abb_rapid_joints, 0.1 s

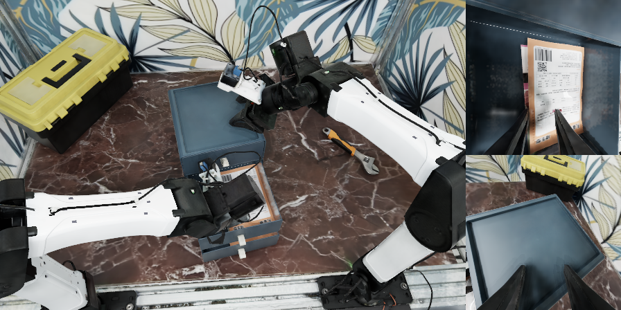R joints 27 91 82 -40 -25 -39, 349 -46 239, 34 66 -67, 94 -32 16, 60. L joints -72 90 61 -36 -22 -81, 174 -16 106, 45 -25 -86, 15 -93 35, 36. Camera -121 1 777, 55 -4 -83, -7 -100 0
T_ROB_R: MoveAbsJ [26.9,90.7,82.1,-39.5,-24.6,-39.2], vmax, fine, tool0;
T_ROB_R: g_MoveTo 60.1;
T_ROB_L: MoveAbsJ [-71.5,90.1,60.8,-36.4,-21.5,-80.5], vmax, fine, tool0;
T_ROB_L: g_MoveTo 36.2;

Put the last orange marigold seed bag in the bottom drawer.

T_ROB_R: MoveAbsJ [27.0,91.4,80.5,-43.6,-25.7,-39.8], vmax, fine, tool0;
T_ROB_R: g_MoveTo 60.2;
T_ROB_L: MoveAbsJ [-71.3,87.3,58.0,-29.6,-20.3,-80.9], vmax, fine, tool0;
T_ROB_L: g_MoveTo 35.6;
